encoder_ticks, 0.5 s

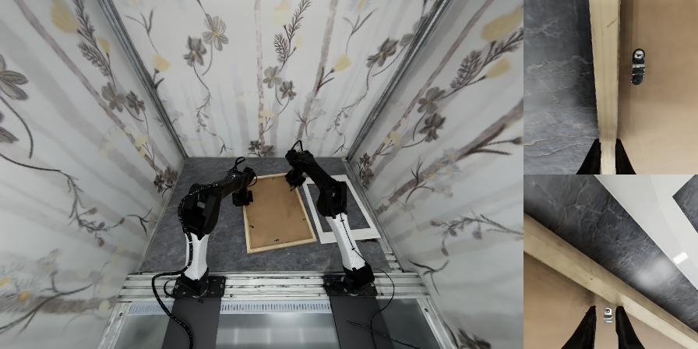R joints 19 152 146 -82 1 61, 483 -137 33, 1 -1 -100, -67 -74 0, 19. L joints -23 121 88 -58 2 -33, 361 148 27, -2 0 -100, 15 -99 0, 14. Camera -55 61 802, 63 -1 -77, -1 -100 1
2268,3782,3711,1113,2062,2741,19,1785,3421,3050,1388,2071,1674,14

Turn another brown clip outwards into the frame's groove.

2270,3783,3690,1120,2047,2733,18,1785,3421,3050,1388,2071,1674,0
